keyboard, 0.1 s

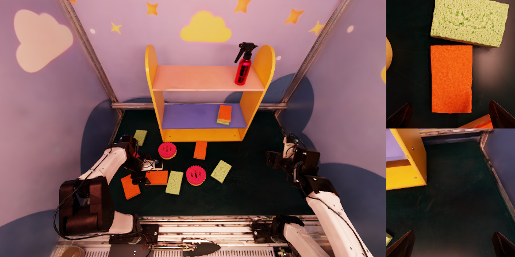R 406 623 345, 11 62 78, 99 0 -14, 96. L -213 729 298, 37 93 3, 3 2 -100, 93. Camera 799, 1 78 63, 100 -1 0

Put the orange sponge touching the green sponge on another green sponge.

L> x1
